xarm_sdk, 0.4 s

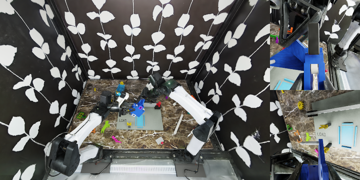R 295 11 272, 14 58 -80, -14 -79 -60, 36. L 232 70 262, 6 -98 -17, -92 -12 38, 27. Camera -124 59 883, 63 0 -77, 1 -100 1
right.set_servo_cartesian([294.7, 11.4, 272.3, -143.0, -1.5, -11.6])
right.set_gripper_position(329)
left.set_servo_cartesian([231.7, 70.5, 262.1, 114.3, -65.6, -18.8])
left.set_gripper_position(247)

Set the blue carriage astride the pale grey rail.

right.set_servo_cartesian([294.6, 11.5, 272.1, -143.0, -1.5, -11.5])
right.set_gripper_position(0)
left.set_servo_cartesian([231.7, 70.5, 261.8, 114.2, -65.6, -18.8])
left.set_gripper_position(367)
